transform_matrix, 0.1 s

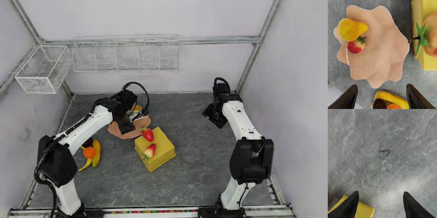R 399 -307 165, 31 0 -95, -65 -73 -21, 66. L 388 117 168, 38 1 -92, -87 -34 -36, 71. Camera -116 -58 892, 63 -1 -77, -2 -100 -1
right matrix: 0.696 -0.648 0.309 0.399 -0.680 -0.733 -0.003 -0.307 0.229 -0.208 -0.951 0.165; gripper: 0.066
left matrix: 0.318 -0.868 0.381 0.388 -0.940 -0.342 0.006 0.117 0.125 -0.360 -0.925 0.168; gripper: 0.071

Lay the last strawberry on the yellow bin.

right matrix: 0.698 -0.646 0.310 0.399 -0.679 -0.734 -0.002 -0.307 0.229 -0.209 -0.951 0.165
left matrix: 0.113 -0.875 0.472 0.426 -0.982 -0.171 -0.082 0.119 0.152 -0.454 -0.878 0.157; gripper: 0.072
